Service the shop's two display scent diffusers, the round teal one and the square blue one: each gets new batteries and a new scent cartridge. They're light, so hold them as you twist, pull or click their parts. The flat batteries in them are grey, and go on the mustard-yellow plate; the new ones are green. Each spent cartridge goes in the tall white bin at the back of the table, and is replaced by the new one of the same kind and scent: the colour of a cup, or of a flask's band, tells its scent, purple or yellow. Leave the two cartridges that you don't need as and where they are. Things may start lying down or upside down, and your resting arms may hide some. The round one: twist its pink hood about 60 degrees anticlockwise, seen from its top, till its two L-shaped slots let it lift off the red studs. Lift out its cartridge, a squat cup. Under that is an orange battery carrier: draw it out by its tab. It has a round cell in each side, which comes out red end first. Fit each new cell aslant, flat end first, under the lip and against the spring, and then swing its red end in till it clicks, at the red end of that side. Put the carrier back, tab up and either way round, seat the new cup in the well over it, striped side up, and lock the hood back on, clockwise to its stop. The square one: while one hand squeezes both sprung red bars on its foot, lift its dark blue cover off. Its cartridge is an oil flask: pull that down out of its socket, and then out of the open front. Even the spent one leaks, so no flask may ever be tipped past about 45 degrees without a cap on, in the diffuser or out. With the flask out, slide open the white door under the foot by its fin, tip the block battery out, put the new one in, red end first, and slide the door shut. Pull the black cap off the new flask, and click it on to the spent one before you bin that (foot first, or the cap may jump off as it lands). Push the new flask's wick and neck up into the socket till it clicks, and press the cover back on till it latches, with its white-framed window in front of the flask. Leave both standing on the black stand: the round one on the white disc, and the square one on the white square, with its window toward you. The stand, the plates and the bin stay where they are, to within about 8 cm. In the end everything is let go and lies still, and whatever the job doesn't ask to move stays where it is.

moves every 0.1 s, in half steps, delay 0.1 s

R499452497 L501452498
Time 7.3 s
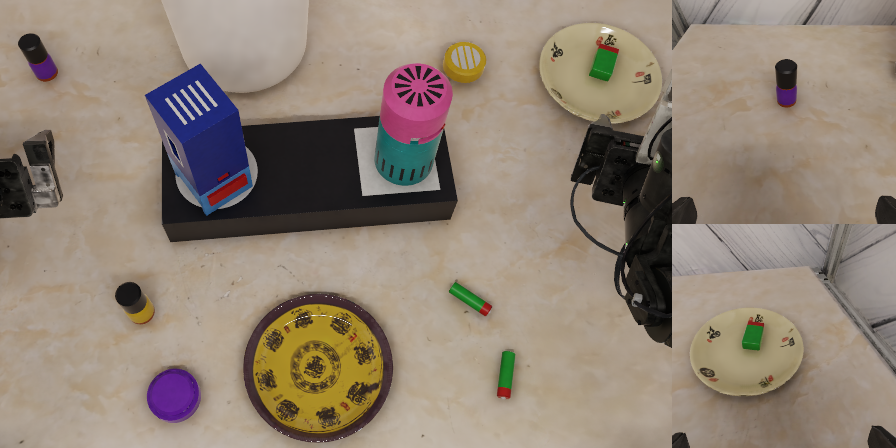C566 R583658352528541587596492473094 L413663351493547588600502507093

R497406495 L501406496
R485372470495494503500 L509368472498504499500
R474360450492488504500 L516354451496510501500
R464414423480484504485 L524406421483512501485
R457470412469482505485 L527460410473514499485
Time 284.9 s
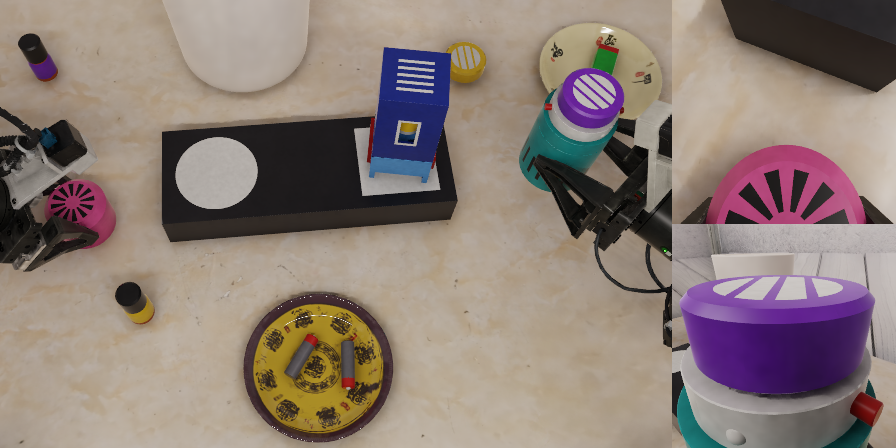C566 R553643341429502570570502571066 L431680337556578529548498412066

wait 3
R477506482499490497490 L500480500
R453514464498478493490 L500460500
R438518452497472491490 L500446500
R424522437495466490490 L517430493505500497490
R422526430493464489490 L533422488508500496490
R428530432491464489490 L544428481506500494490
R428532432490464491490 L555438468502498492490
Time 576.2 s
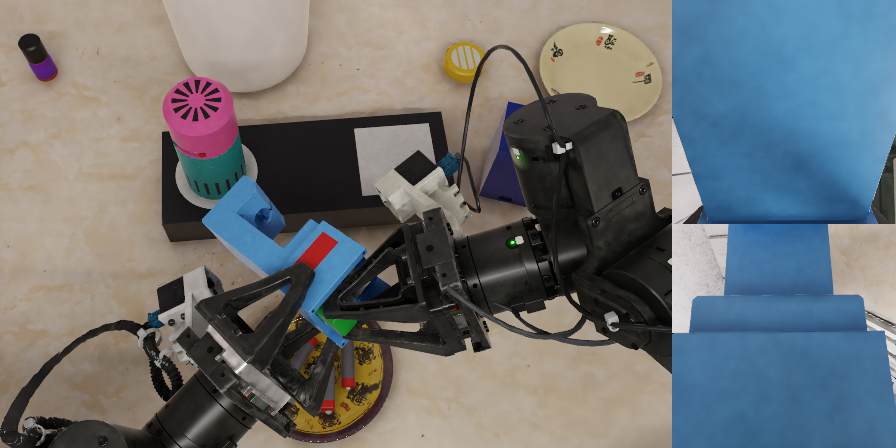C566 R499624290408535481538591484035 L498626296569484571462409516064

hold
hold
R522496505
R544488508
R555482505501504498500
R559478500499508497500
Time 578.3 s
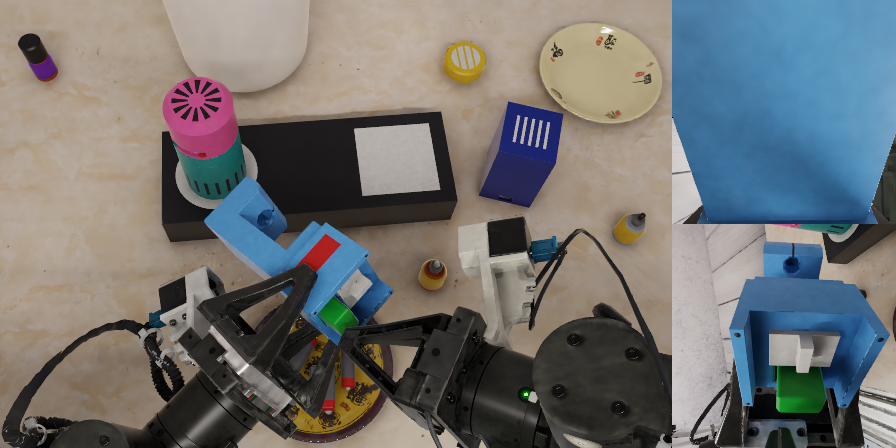C566 R501621287419541542540591487000 L498627296570484570463409516064

R484526541497510501500
R491522528497508501500
R499516516
R520504492
R535498478
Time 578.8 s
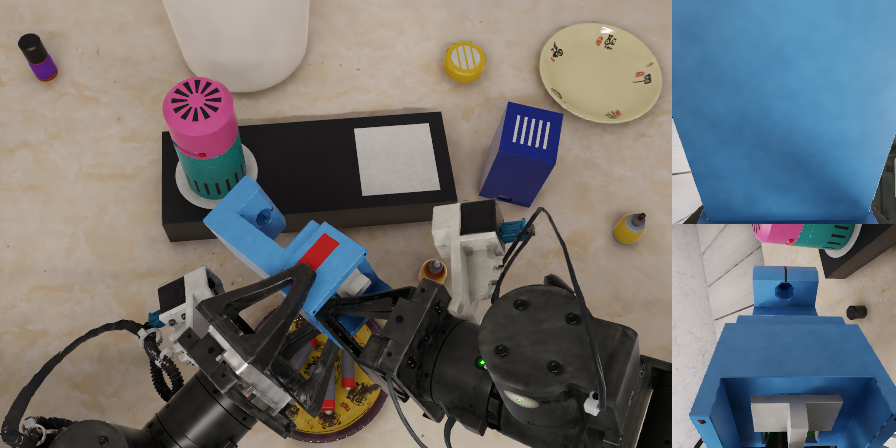C566 R497624292421542545540591485000 L498626296569484570463409516064

R555494474496500499500
R564500479493498496500
R555516486490498491500
R547526497487494487500
R540524500487490487500
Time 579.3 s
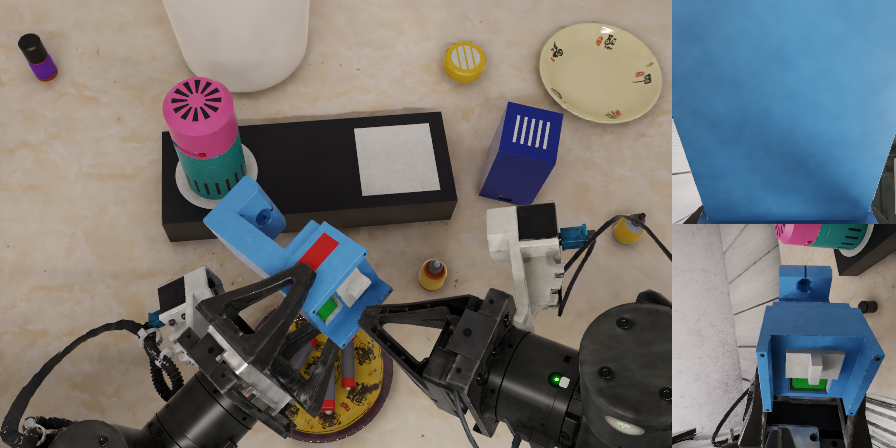C566 R505617289418535545534593488000 L498626296569484570462409516064

R537518504489490490500
R528506497491486495500
R522500490494486498500
R521500492494486498500
R521500492494488498500
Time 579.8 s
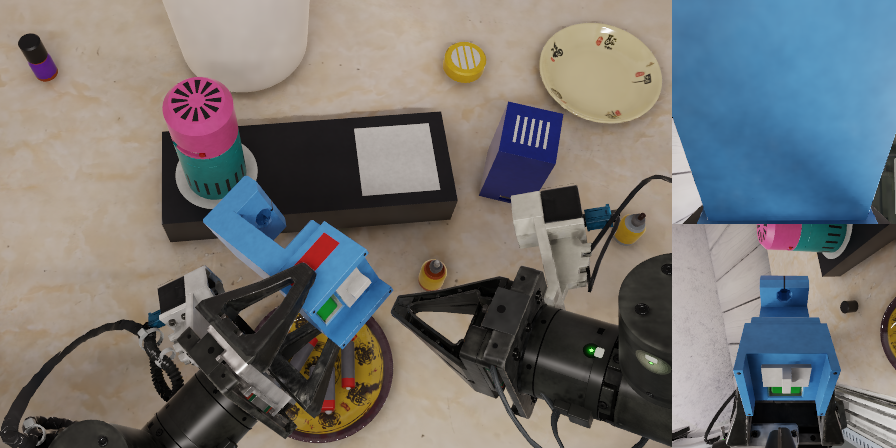C566 R511619291418540540537591485000 L498626296569484570462409516064

R521496494494488498500
R518496491494490498500
R512498489494492498500
R508504488494494498500
R507506492495498496500
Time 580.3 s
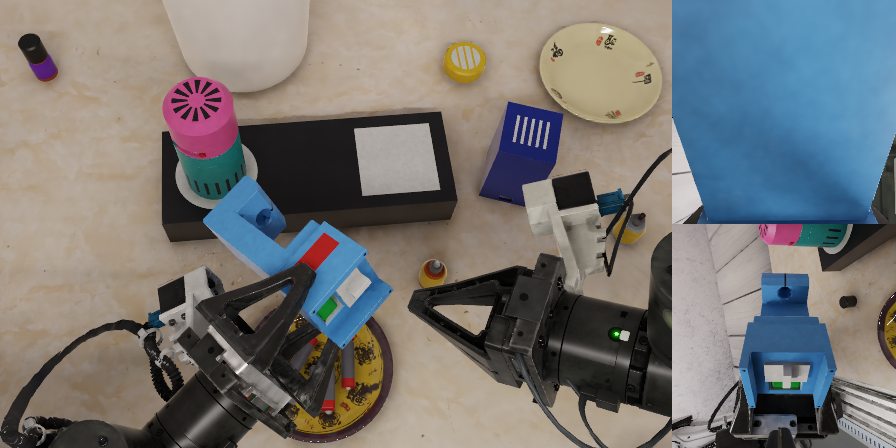C566 R513618292416540535538591486000 L498626296569484570462409516064

R508506494
R509504497
R509504499
R507502498
R504502499
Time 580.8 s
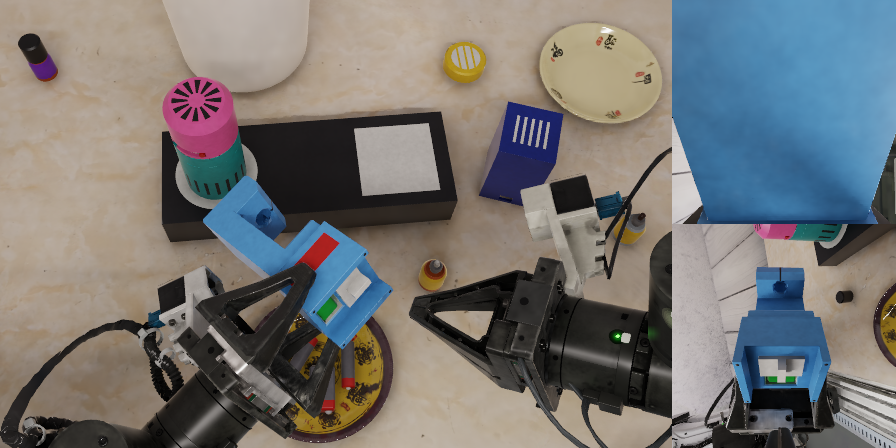C566 R514619291416542534539591485000 L498626296569484570462409516064

hold
hold
hold
hold
R493504521499502502500
R486510535
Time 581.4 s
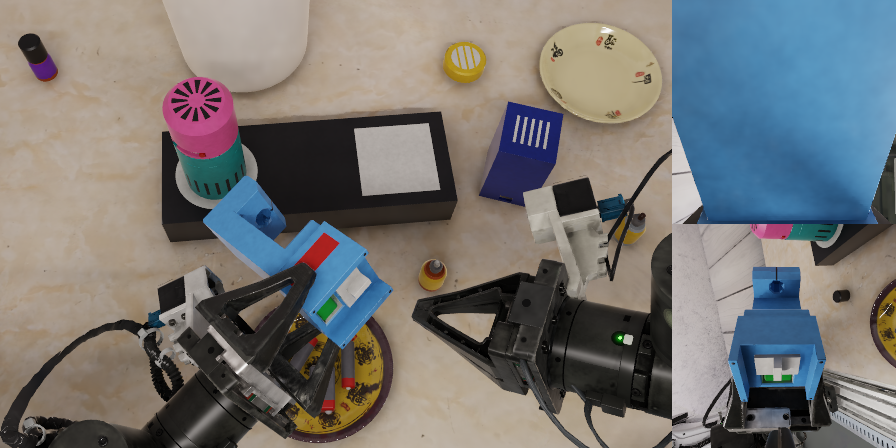C566 R514619291416543534540590484000 L498626296569484570462409516064

R482510541499502504500
R476510534
R477506526502496507500
R478504522504496506500
R481508519503498505500
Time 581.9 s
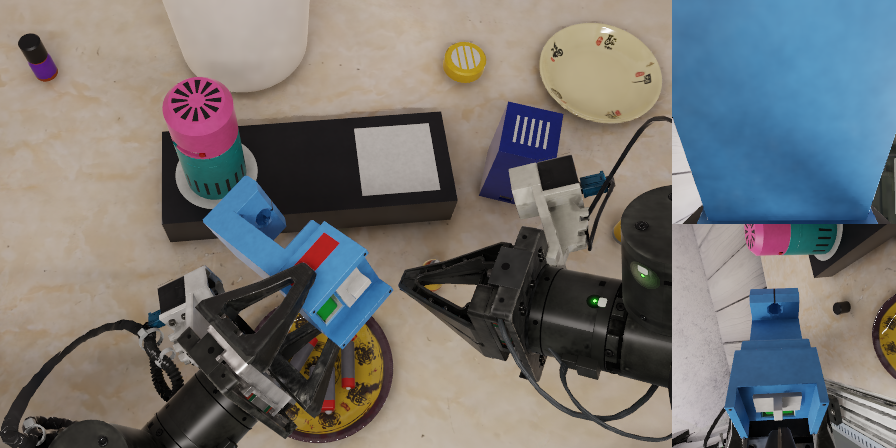C566 R512621297417543535539590481000 L498626296569484570462409516064

R482510515
R483512513
R483516513
R481518513
R484518510
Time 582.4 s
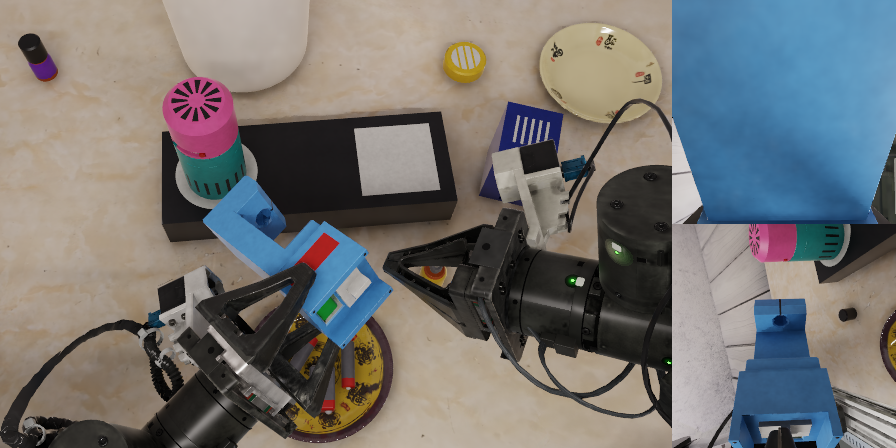C566 R509622301417543535538590482000 L498626296569484570462409516064

R488514504
R494514500
R494514498
R494516498
R494516498
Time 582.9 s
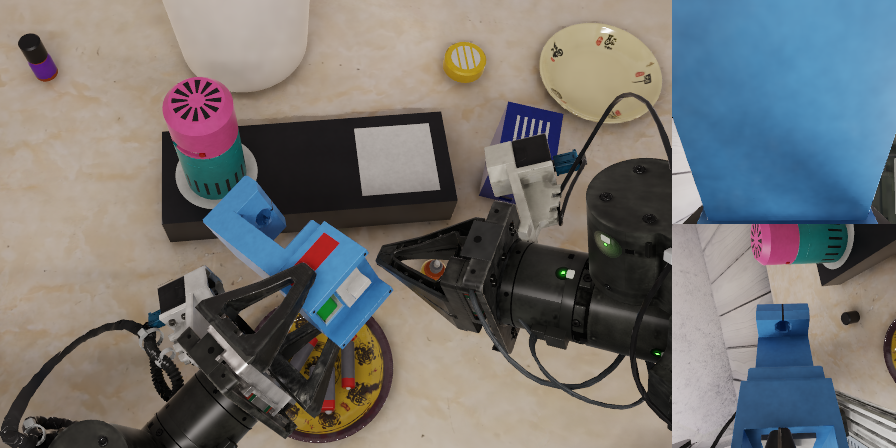C566 R508622302416542536538591482000 L498626296569484570462409516064

R496516499
R498512499
R498506499
hold
hold
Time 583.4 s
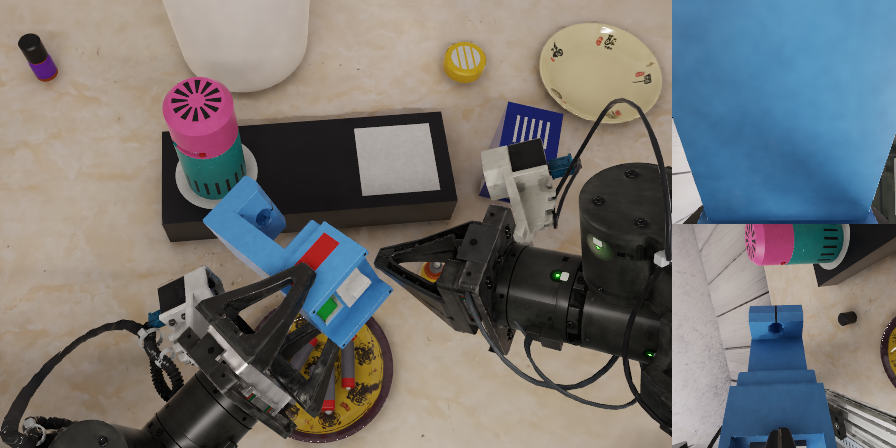C566 R508624302417542535538591482000 L498626296569484570462409516064

hold
hold
R493504489
R485504482
R482504479
R486500485
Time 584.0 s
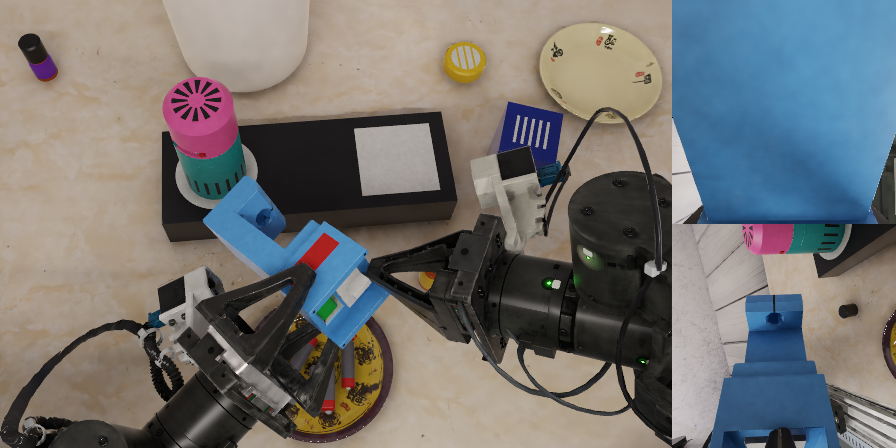C566 R506624300416542533538590481000 L498626296569484570462409516064

R489500488
R494498492
R494498492
R493498489
R490498486
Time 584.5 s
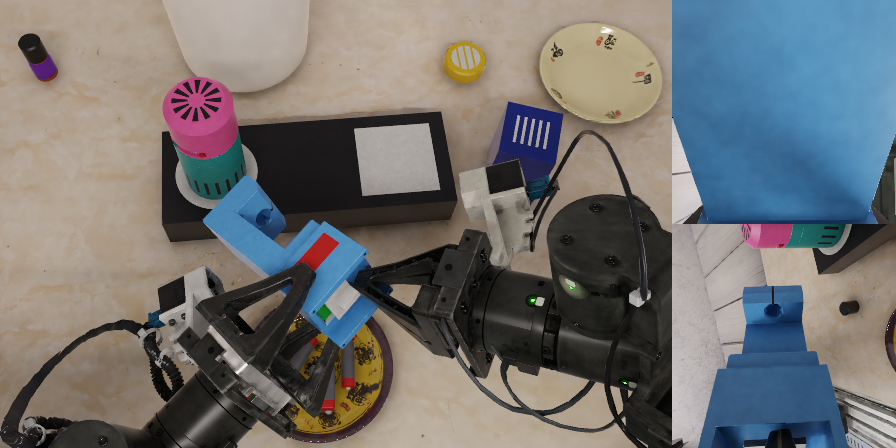C566 R504625298416543534538590481000 L498626296569484570462409516064

R490500486
R494498492
R499498496
R501496498
R501496498
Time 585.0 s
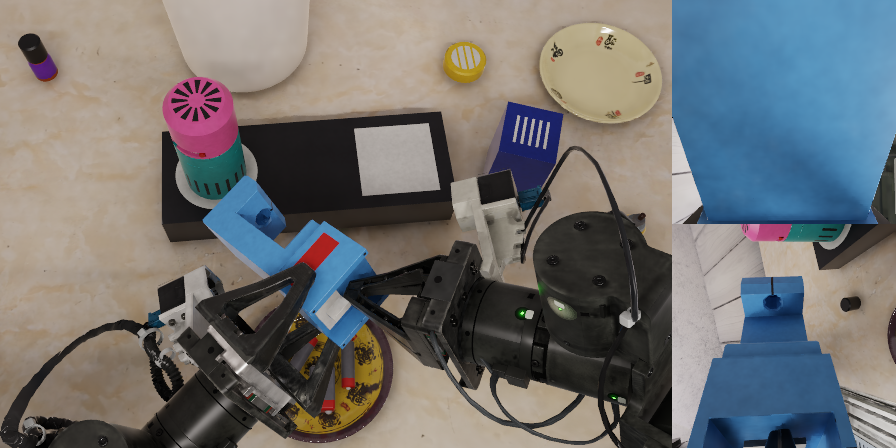C566 R502625296417543535538590481000 L498626296569484570462409516064

R501496498
R501496496
R501496496
R501498498
R501500498
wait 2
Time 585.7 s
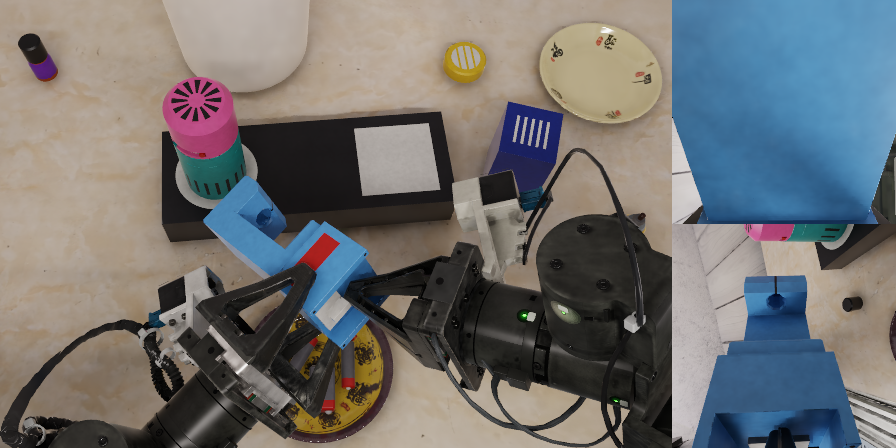C566 R503625296416542535538591482000 L498626296570484570463409516064

R507498498
R514494496
R526490485
R532488479
R532492479
R529496482497500495500
R524500485496500492500
